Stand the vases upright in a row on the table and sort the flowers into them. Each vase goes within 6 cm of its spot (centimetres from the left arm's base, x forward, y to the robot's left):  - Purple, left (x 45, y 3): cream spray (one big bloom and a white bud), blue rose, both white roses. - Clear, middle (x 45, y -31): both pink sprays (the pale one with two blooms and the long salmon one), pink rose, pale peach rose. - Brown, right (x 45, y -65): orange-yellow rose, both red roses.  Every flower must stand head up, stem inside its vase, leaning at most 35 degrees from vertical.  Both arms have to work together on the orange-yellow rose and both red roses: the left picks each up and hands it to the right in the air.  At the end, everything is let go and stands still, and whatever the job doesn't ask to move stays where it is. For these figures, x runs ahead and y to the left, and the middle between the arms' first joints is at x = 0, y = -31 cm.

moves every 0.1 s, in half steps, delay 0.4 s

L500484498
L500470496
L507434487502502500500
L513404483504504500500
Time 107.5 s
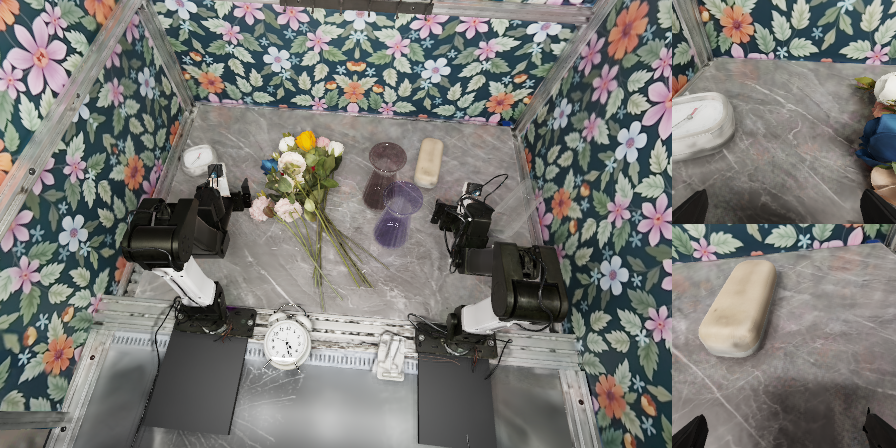C562 R589721383506545589599509489094 L427717397498529596600501502094

L538416475502512500500
L562448471496520498500
L566490471488522499500
L570506471488522499500
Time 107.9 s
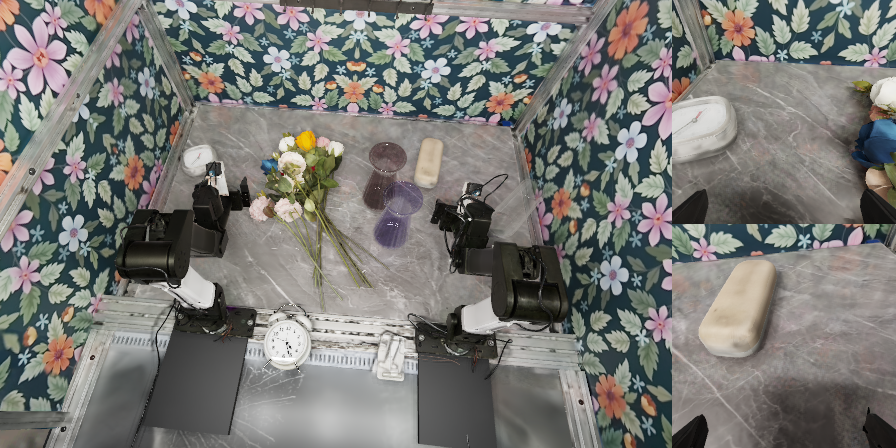C562 R589721383506545589599509489094 L427705395498525597600501502094

L576502468494524498500
L586494466500528498500
L556496474500518498500
L554498472500518498500
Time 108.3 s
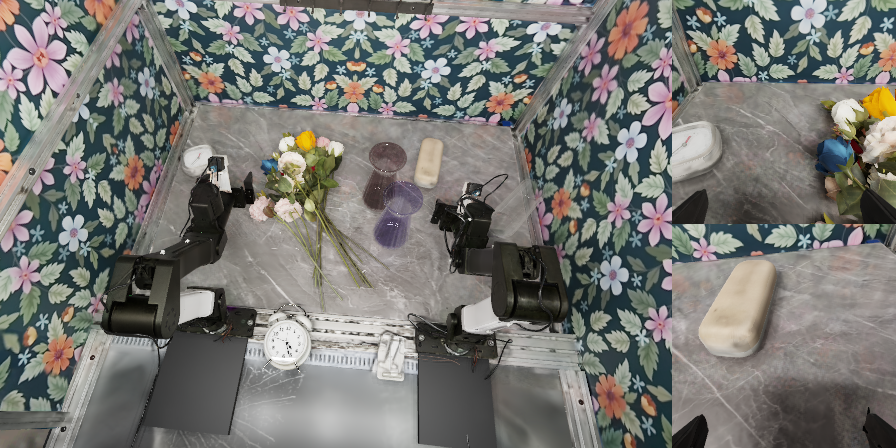C562 R589721383506545589599509489094 L436701391508527596600500492094

L562498469500520498500
L581494462502524498500
L556492474502516500500
L550494476502514500500
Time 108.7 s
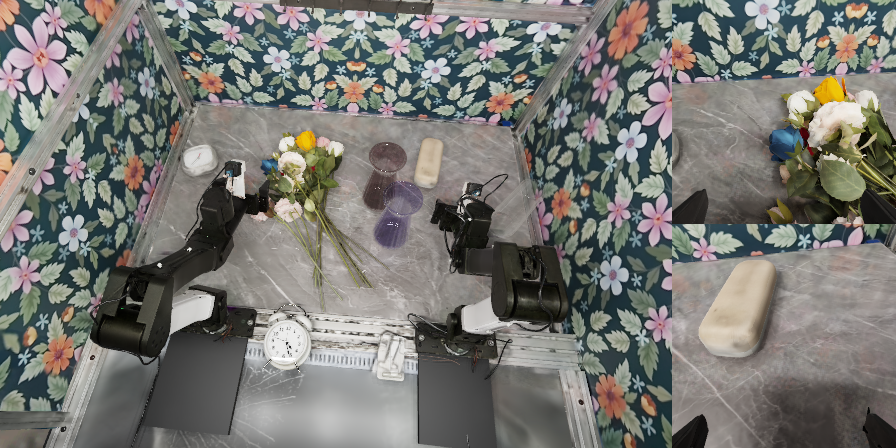C562 R589721383506545589599509489094 L449700387522528593597500477094

L554494474502516498500
L574490467504522498500
L554490474504516498500
L552488476504514498500
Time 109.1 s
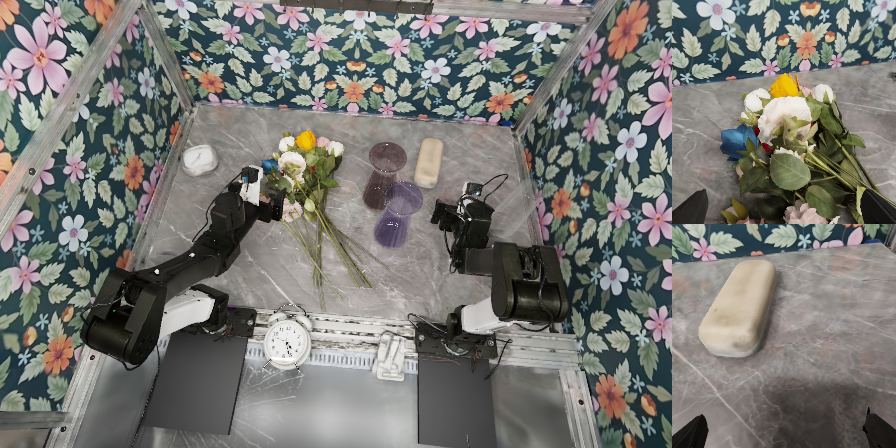C562 R589721383506545589599509489094 L459700382533528590594499466094

L556486476506514498500
L576484470506520496500
L555482482506514496500
L555472486508514493500
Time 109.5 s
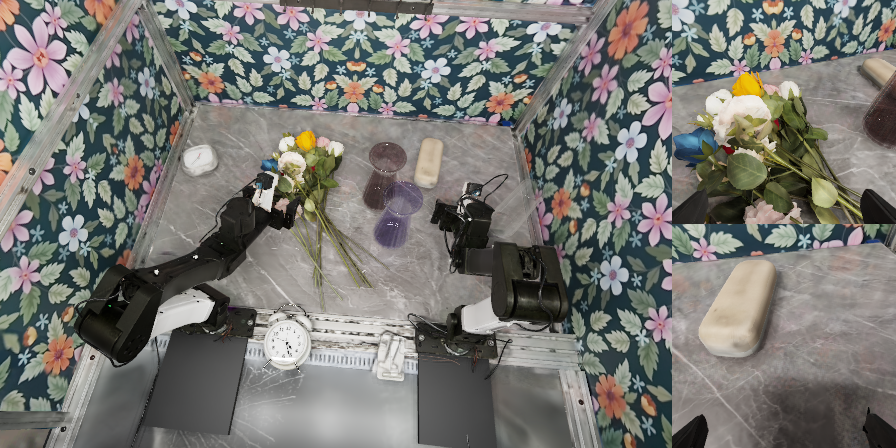C562 R589721383506545589599509489094 L470700378544528586589499455094

L563462485511516491500
L585458480511522489500
L563456489511516489500
L563452489513514489500
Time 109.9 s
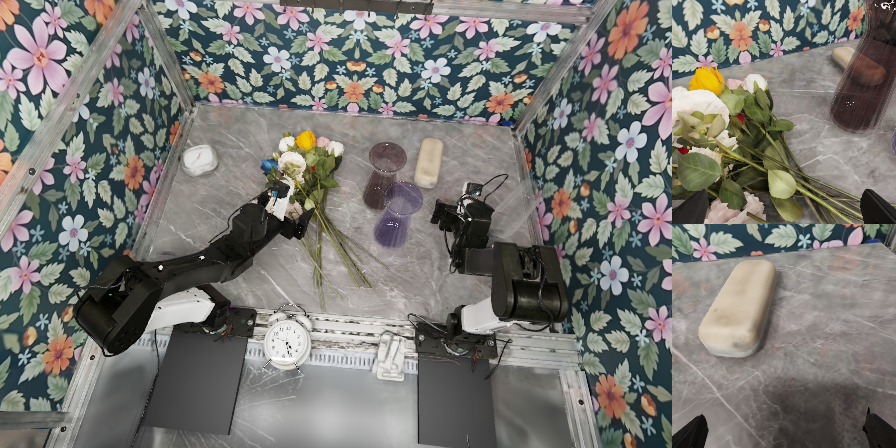C562 R589721383506545589599509489094 L481703371554530578582500443094

L569450485513518487500
L589454478511524489500
L565456487511516489500
L569454485511518487500
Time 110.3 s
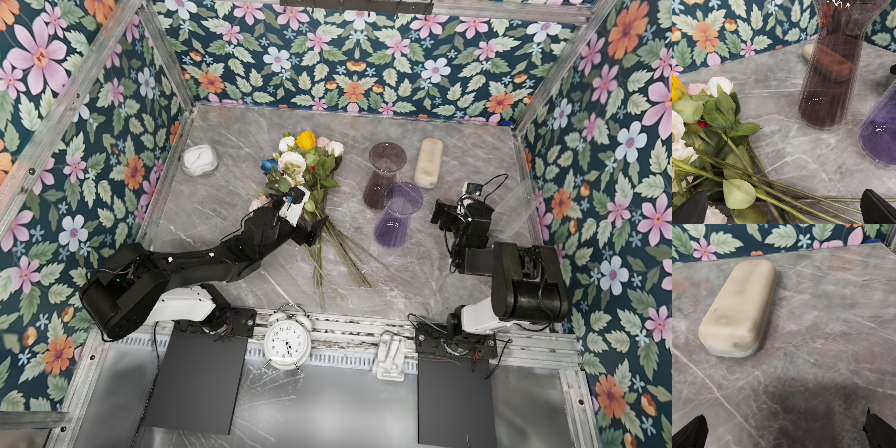C562 R589721383506545589599509489094 L490703368561530573577500436094

L575456479511520487500
L590456473511526487500
L571456481511520487500
L565456481511520487500
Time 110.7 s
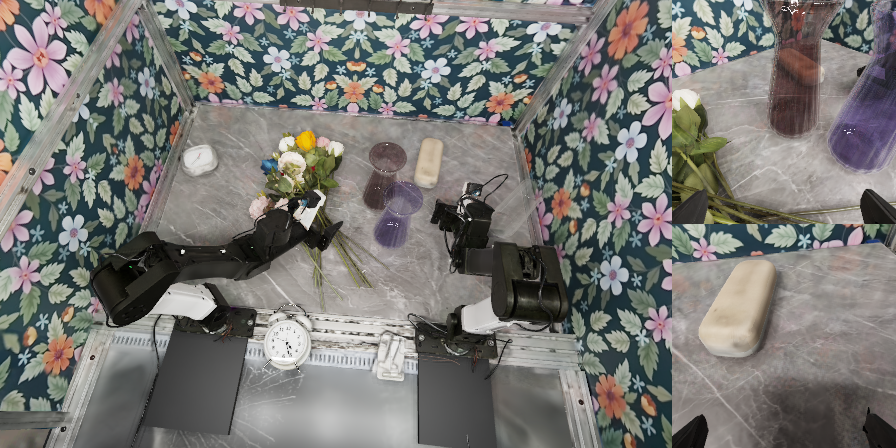C562 R589721383506545589599509489094 L500702364569529566569500428094

L561456482511518489500
L565458479509520489500
L559460482509518489500
L549462486509516489500
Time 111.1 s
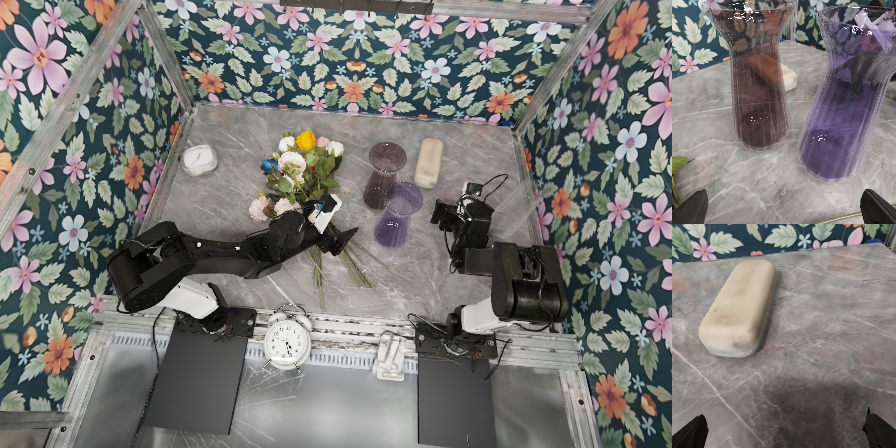C562 R589721383506545589599509489094 L511701360576527559562499421094

L541464487509514491500
L535464489509512491500
L533462490509512491500
L533466492509510491500
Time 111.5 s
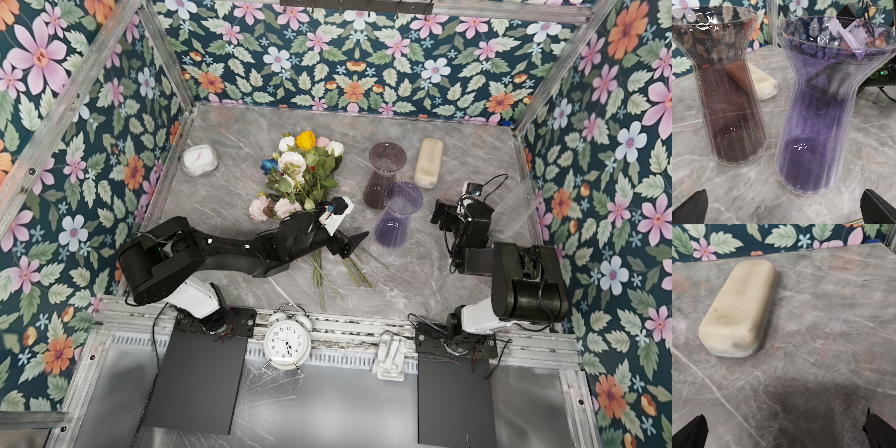C562 R589721383506545589599509489094 L518700358580526553556499417094

L533468490509510491500
L533468490509510491500
L527466492507510491500
L522464496509508491500
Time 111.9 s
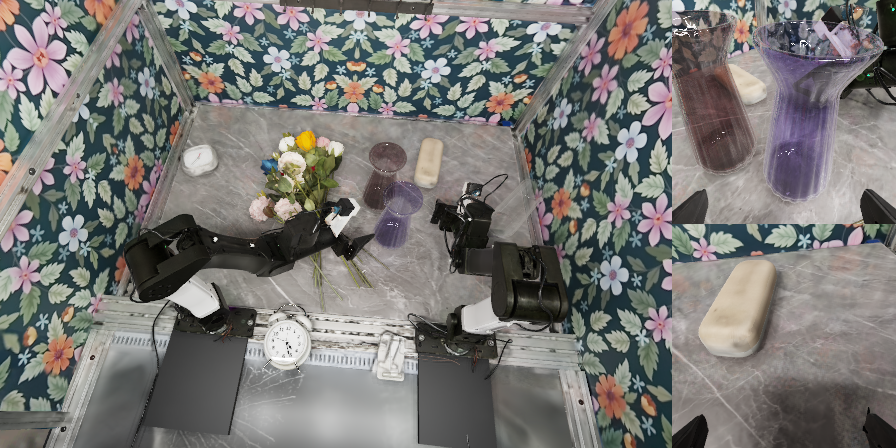C562 R589721383506545589599509489094 L521699356583526550552499415094

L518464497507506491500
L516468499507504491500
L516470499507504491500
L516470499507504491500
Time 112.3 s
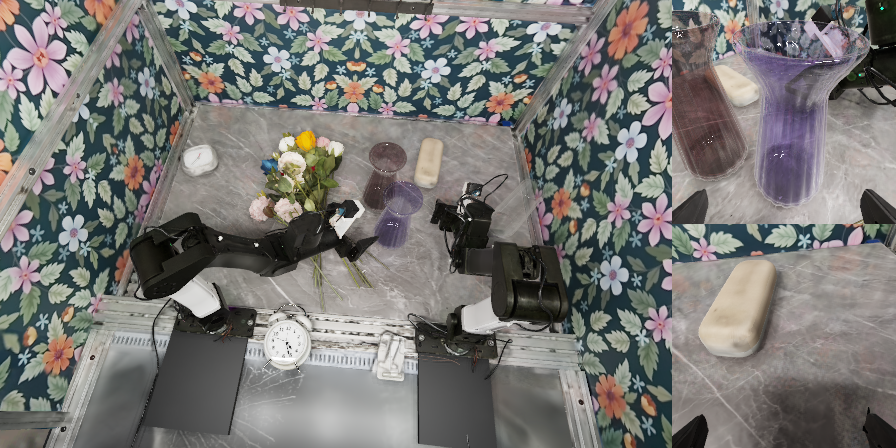C562 R589721383506545589599509489094 L524699355584526548550499413094

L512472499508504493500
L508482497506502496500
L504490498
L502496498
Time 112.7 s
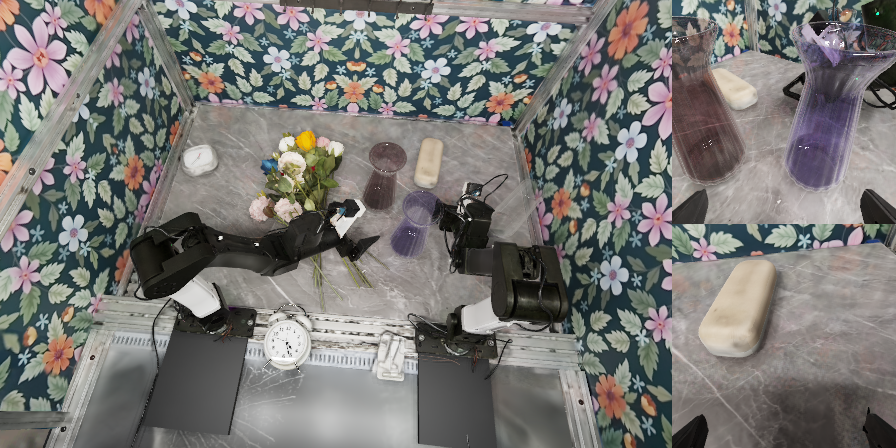C562 R589721383506545589599509489094 L525698355585524548549499413094

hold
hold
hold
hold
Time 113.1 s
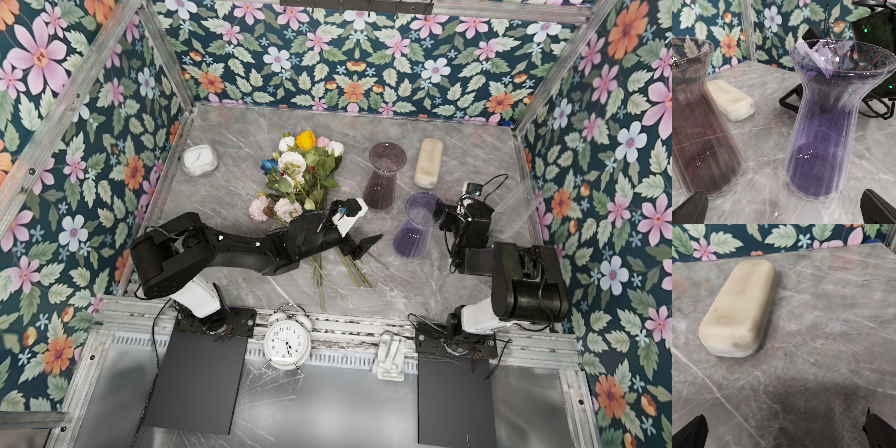C562 R589721383506545589599509489094 L526696355586521547548500412094

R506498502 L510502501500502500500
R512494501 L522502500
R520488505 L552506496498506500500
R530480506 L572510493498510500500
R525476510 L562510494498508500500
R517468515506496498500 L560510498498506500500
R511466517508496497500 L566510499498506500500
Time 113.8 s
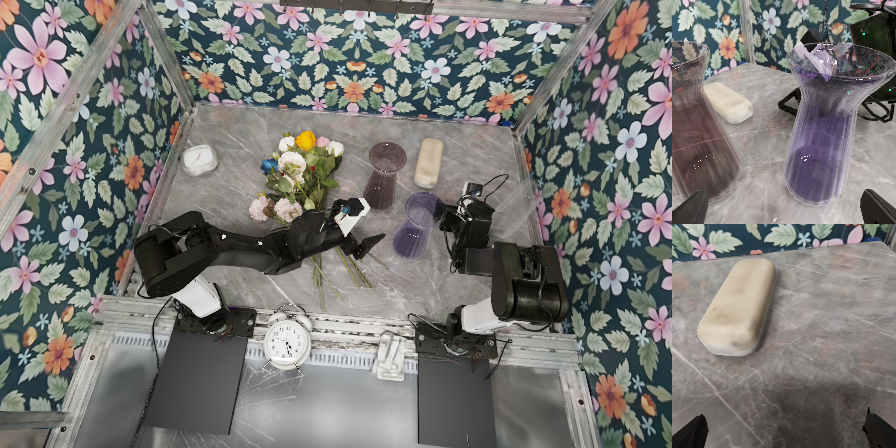C562 R590722383507546589599509488094 L529695355587521546547500411094

R509468515508496497500 L560508500500506500500
R507468516508496497500 L557516506
R505470516508496497500 L549518513
R503470516508498497500 L547516515498502500500
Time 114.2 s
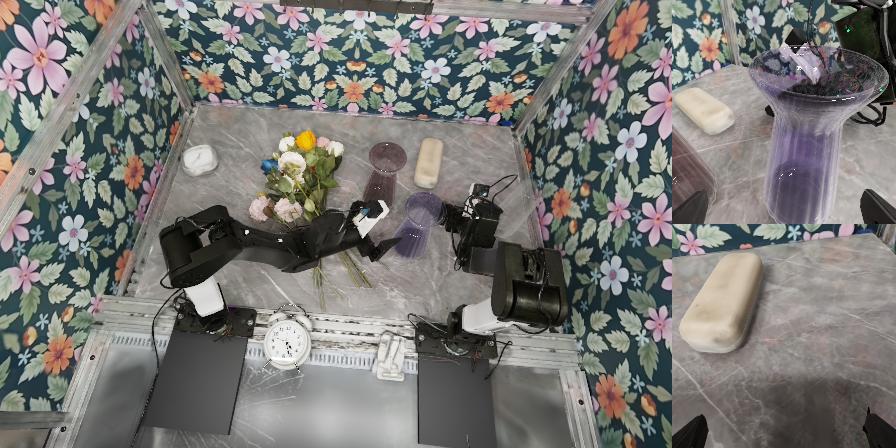C562 R593722382507548588599510487094 L541696354589520541542500409094

R503470516508498497500 L541516515
R503470516508498497500 L531516512
R503474514508498497500 L527516512
R503486508 L521516509
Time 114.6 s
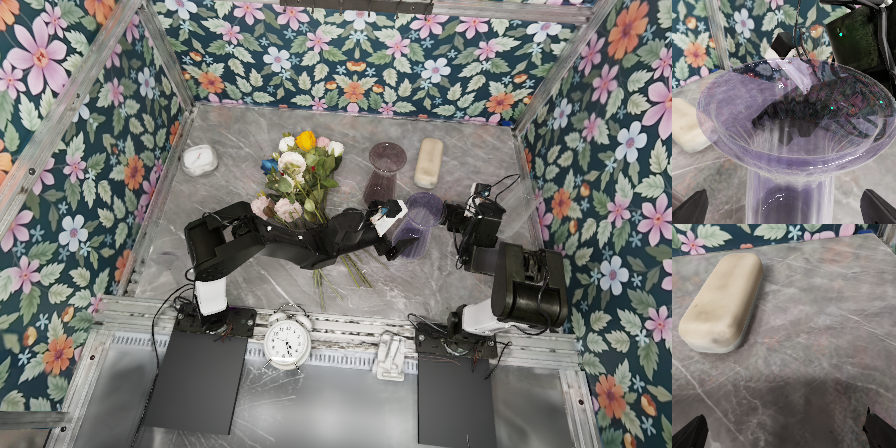C562 R594722382506548588599510488094 L551698356590520539540500408094

R502496502 L519518507
L512520505496500506500
L512522505496500506500
L512524505496500506500
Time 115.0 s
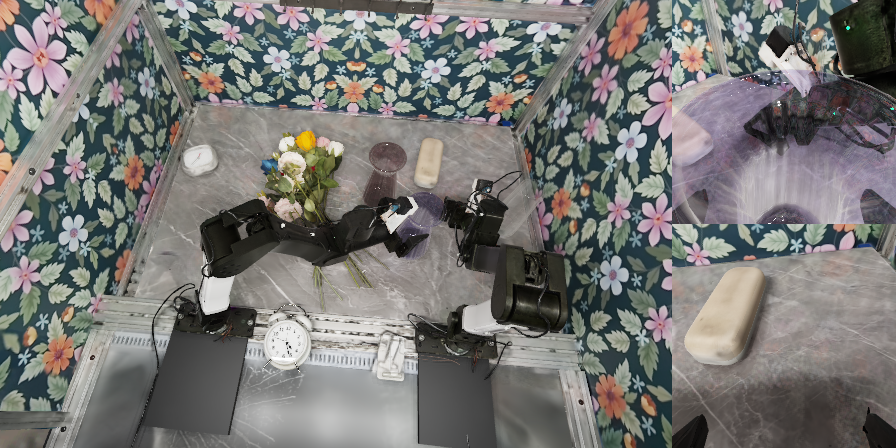C562 R594718384506545589599509489094 L556698358590518540540500408094

L514526505495500508500
L508526503495500508500
L504526500495500508500
L500526498497500508460
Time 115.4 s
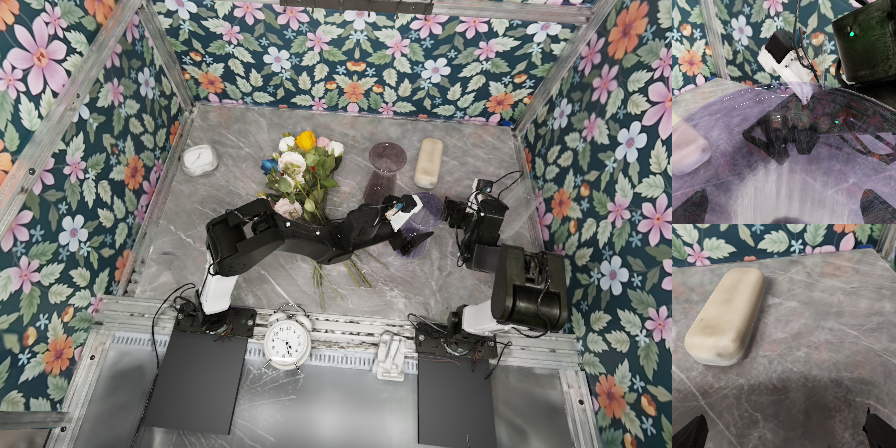C562 R594718384506545589599509489094 L559697359590517540540500408094

L498526498495500508460
L498526500495500508460
L496526502494498506460
L496524502494498506460
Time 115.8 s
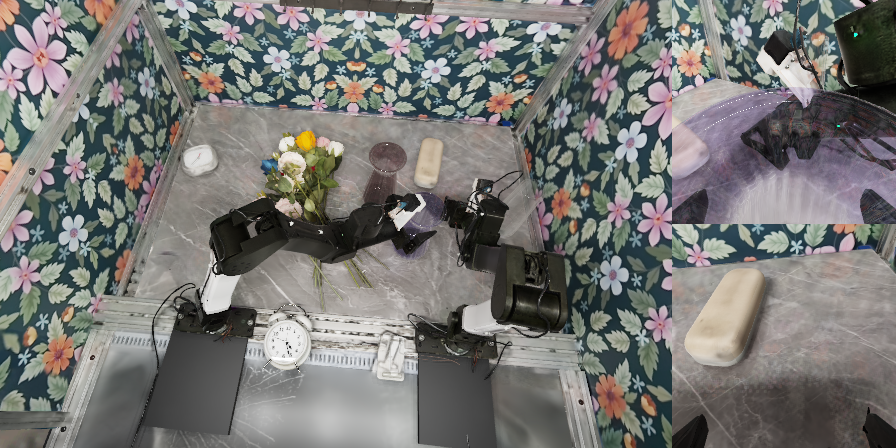C562 R594718384506545589599509489094 L560698359590517540540500408076

L496524502496500506460
L496524502496500506490
L496524502496500506490
L498524500496500506490
